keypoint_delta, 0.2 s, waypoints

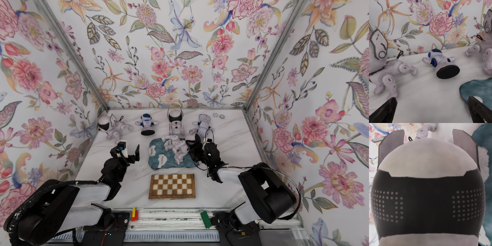R 20 681 399, -63 31 71, 16 95 -27, 60. L -310 664 388, 2 14 99, 99 13 -4, 96. Camera 796, 0 77 64, 100 0 0

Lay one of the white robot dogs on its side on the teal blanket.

R485510512509493493487420526 L532506482529512480531523510
